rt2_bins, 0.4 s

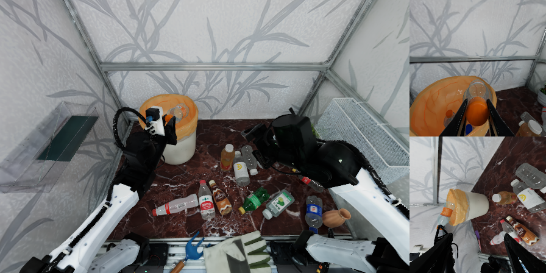R 284 -97 357, 70 40 -59, -37 -51 -78, 82. L 379 186 382, 97 -24 7, -24 -97 5, 30. Camera -49 59 795, 64 0 -77, -1 -100 0

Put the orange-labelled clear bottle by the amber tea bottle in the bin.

0 122 100 111 110 141 130 26 150 134 114 140 175 136 255
